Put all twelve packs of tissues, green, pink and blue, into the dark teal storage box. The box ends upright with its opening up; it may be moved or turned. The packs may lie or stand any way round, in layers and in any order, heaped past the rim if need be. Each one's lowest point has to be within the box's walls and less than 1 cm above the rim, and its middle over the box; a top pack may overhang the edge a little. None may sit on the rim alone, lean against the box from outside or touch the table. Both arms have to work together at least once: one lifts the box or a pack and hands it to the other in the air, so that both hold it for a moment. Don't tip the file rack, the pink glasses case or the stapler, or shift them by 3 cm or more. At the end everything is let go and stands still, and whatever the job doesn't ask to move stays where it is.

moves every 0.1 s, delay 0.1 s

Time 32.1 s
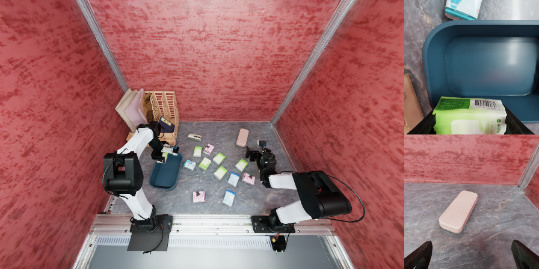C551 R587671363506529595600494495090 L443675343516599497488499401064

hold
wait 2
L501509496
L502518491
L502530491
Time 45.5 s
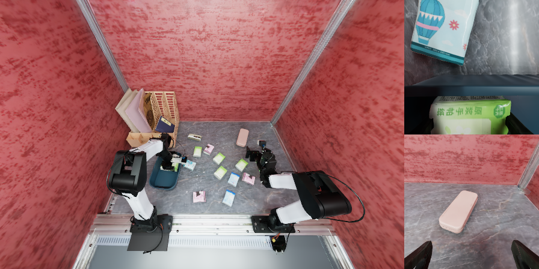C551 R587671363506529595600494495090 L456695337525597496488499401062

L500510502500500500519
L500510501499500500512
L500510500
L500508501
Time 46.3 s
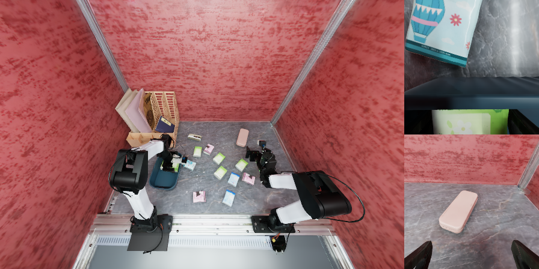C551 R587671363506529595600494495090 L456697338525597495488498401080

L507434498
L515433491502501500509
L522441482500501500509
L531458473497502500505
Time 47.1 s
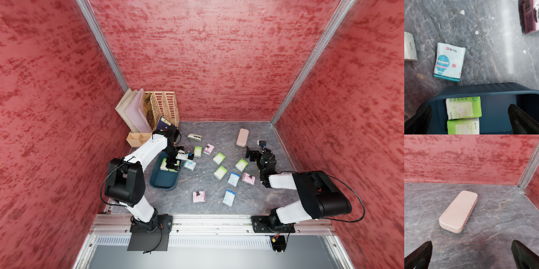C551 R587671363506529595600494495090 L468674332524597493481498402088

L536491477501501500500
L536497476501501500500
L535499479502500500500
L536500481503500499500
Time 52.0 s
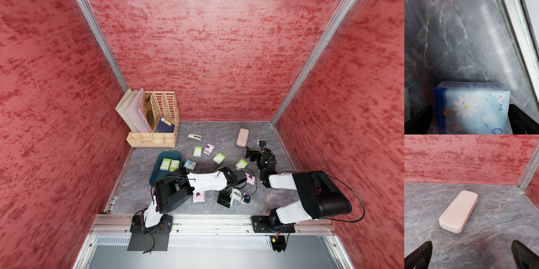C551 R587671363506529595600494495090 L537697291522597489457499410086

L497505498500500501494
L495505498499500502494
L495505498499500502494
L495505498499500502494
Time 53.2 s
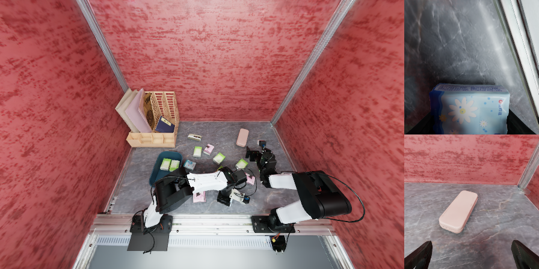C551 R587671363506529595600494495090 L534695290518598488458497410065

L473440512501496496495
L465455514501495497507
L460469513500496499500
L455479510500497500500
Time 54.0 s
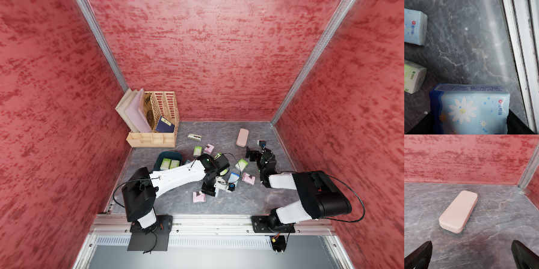C551 R587671363506529595600494495090 L512677298519598491469498405065

L460490510500499496500
L461490510500499496500
L461491510500499496500
L461491509501500496500
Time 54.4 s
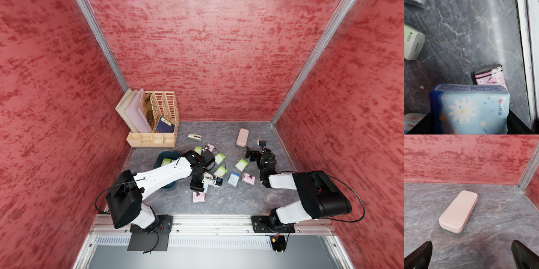C551 R587671363506529595600494495090 L498677303520598493475498403065

L461491509501500496500
L461491508501500496500
L461492508500500496500
L462493507500500496500
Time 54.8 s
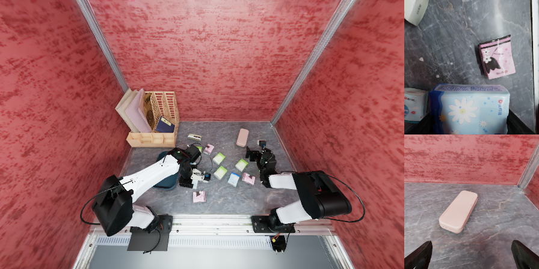C551 R587671363506529595600494495090 L485677307520598495481499402065

L462493507500501496500
L462493507500501496500
L462493506501501496500
L462493506501501496500
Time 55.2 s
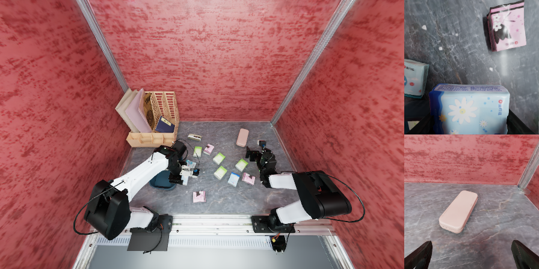C551 R587671363506529595600494495090 L471677312521598496486498401065

L465493504501502496500
L476492502501503496500
L482493500501504496500
L486493499500504496500
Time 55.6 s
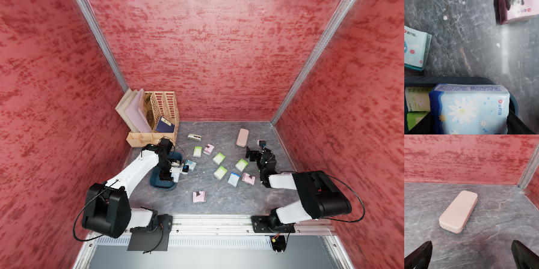C551 R587671363506529595600494495090 L459677315521598497490499401065

L486493500500503496500
L487493501500502497500
L493493500500502497500
L495493501501502497500
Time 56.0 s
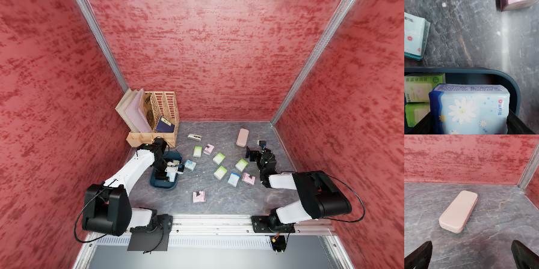C551 R587671363506529595600494495090 L454678316522598496490498401065

L495492502501502497500
L494492502501502497500
L494492503501502497500
L494491503501502497500
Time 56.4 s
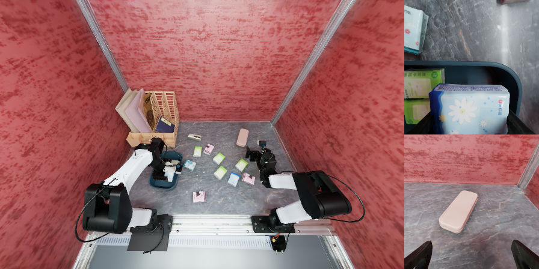C551 R587671363506529595600494495090 L451678316522598496489498401065

L496491503501501497500
L499491502501501497500
L502491501501502497500
L502490501501502497500
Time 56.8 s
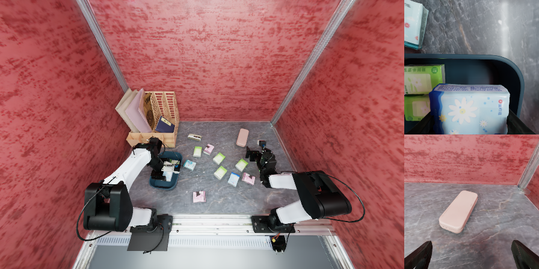C551 R587671363506529595600494495090 L449678317522597496489498401065

L502490501501501497500
L502491501501501497500
L502492501501501497500
L502495500
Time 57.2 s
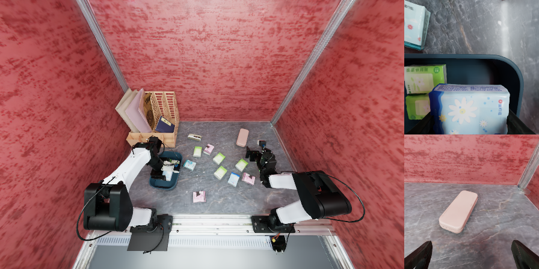C551 R587671363506529595600494495090 L449677317523597496488499401065

L502496499
L501498500
hold
hold
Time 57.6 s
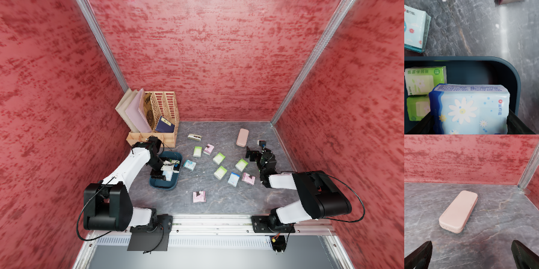C551 R587671363506529595600494495090 L450676317525597495487498401065

hold
L500512500
L500525500501499500500
L500539499
L499547499
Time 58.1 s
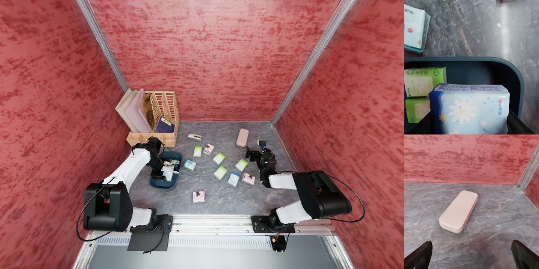C551 R587671363506529595600494495090 L450679316525597496487499401065

L499545503
L500542506
L500533507
L500526506
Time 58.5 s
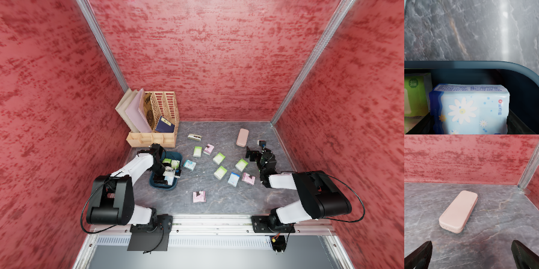C551 R587671363506529595600494495090 L450691315525597495488498401065

L500519503
L500515500
L500512498499499500514
L500510497498499500512
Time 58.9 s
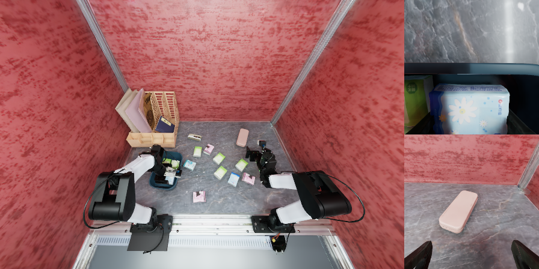C551 R587671363506529595600494495090 L450694317525597498488501401067

L500510495498499500508
L500510494
L500510494497499501500
L500508495
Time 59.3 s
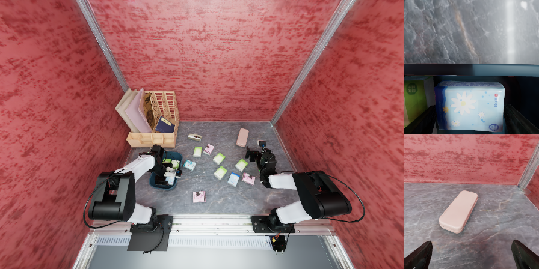C551 R587671363506529595600494495090 L450695317525597498488502401077

L500490498
L500473498
L503453497
L506437497
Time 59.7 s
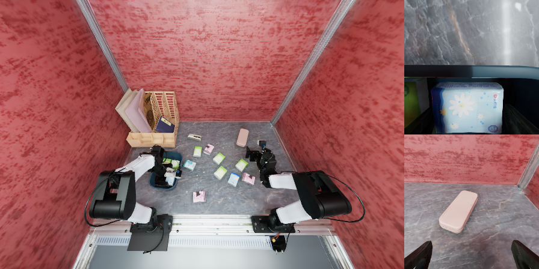C551 R587671363506529595600494495090 L450694316525597496488499401077

L514440489501505501512
L521451478498510502512
L525469471496517503507
L524479472497520504500
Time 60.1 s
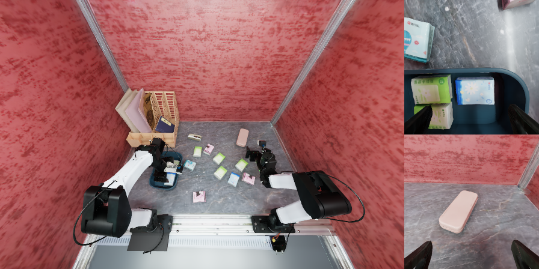C551 R587671363506529595600494495090 L455677316525597499482504402088

L522487476500523505500
L522490480503524505500
L521493483504526505500
L521495485505526504500
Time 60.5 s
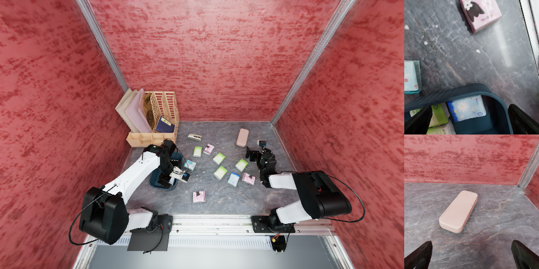C551 R587671363506529595600494495090 L464675309522597490459500409088

L521498487506526504500
L521501487506526504500
L522503488506526504500
L522506490506526504500
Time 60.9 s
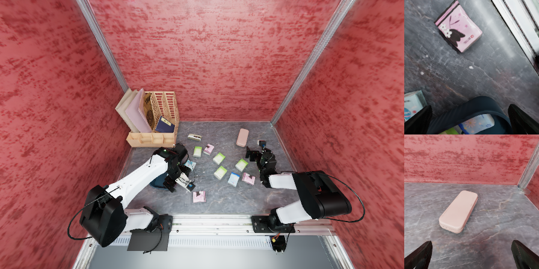C551 R587671363506529595600494495090 L472675303517598488436502423088

L522508490506526505500
L522509491506527504500
L523508491507527504500
L523508492507527503500
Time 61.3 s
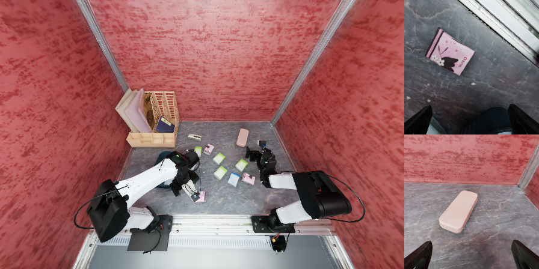C551 R587671363506529595600494495090 L480678298510598486417501444088

L524507493507527503500
L525506494507526502500
L519501500507519501500
L517500500507517500500
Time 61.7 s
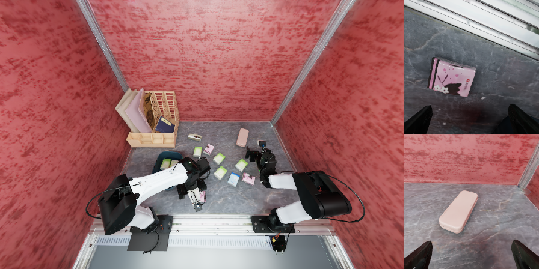C551 R587671363506529595600494495090 L487682294504599486406499467088

L516499501506515500500
L516501500506515501500
L515501499505514501500
L512499501505510501500
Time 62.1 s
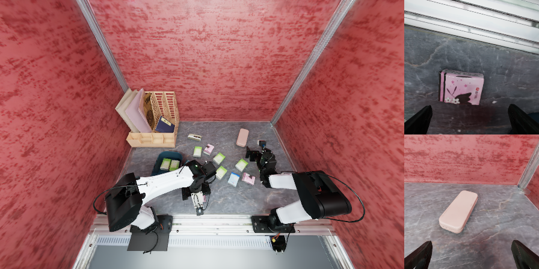C551 R587671363506529595600494495090 L491684292502599488402499481088

L511498502505508500500
L511498502504506500500
L510498501504506500500
L510499501504506500500
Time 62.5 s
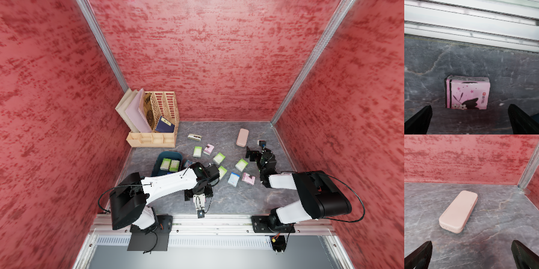C551 R587671363506529595600494495090 L494685291500599488401499487088

L509498502504505500500
L507497504504504500500
L505496505504503500500
L504496505504502500500
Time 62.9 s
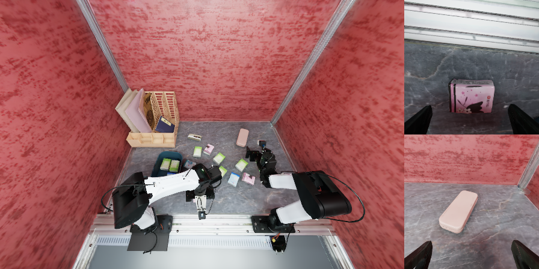C551 R587671363506529595600494495090 L496685290500599489401499490088

L503496505504502500500
L503496504504502500500
L503496504503502500500
L501497502
